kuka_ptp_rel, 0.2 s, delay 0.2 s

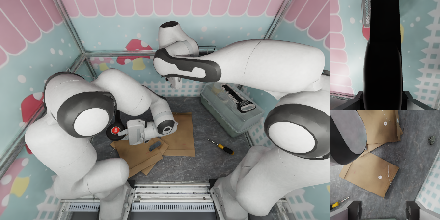R joints 55 -4 -18 -111 -5 108 -30, 445 10 417, 6 -4 -100, 91 41 4, 50. L joints 12 9 -59 -147 31 52 -41, 196 256 291, -31 94 16, 1 17 -99, 26. Camera -127 37 887, 63 0 -78, 0 -100 -1

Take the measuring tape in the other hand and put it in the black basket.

R: PTP_REL {A1 -0.02, A2 -0.30, A3 0.01, A4 -0.41, A5 -0.16, A6 0.32, A7 0.15}
R: GRIP(50.3)
L: PTP_REL {A1 -1.14, A2 -1.18, A3 -1.96, A4 0.09, A5 5.95, A6 2.17, A7 5.21}
L: GRIP(0.0)
